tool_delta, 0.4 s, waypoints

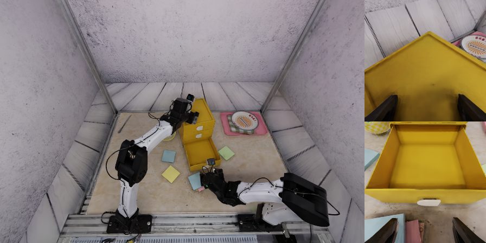R 141 823 357, -19 59 79, 97 0 23, 70. L 51 648 643, 43 48 76, 87 1 -49, 78. Camera 884, 0 75 66, 100 0 0

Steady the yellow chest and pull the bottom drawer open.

R498505499497500500500 L489500505500497500499
